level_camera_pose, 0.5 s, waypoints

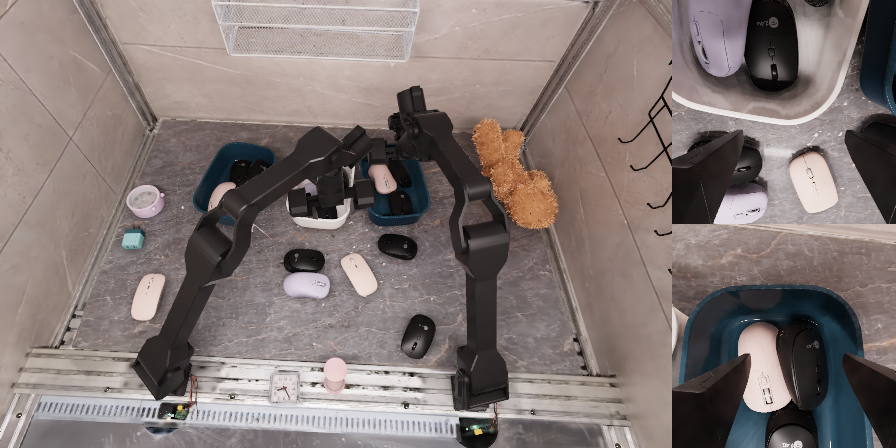R 178 721 652, -5 87 49, 100 0 10, 68. L 7 719 472, 8 99 9, 99 -9 11, 77. Camera 821, 1 85 52, 100 -2 0
R544680413495587549600500510068 L502680368508599509599491511077

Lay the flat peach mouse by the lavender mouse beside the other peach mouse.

R544680413495587549600500510069 L517689340508598484589500545077
